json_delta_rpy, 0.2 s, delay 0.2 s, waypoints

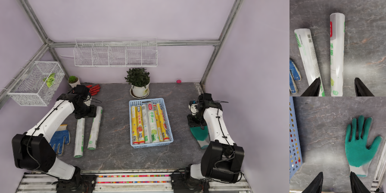R 277 -354 141, 20 3 -98, 10 -99 -1, 46. L 333 269 161, 27 1 -96, 5 -100 0, 59. Camera -114 -61 879, 63 -1 -77, -1 -100 0

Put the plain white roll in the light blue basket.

{"right": {"position": {"x": 0.3, "y": 0.3, "z": 0.0}, "rotation": {"roll": -0.7, "pitch": 0.0, "yaw": 0.3}}, "left": {"position": {"x": -5.5, "y": 0.7, "z": -7.2}, "rotation": {"roll": 0.0, "pitch": 2.4, "yaw": -0.6}, "grip": 0.64}}
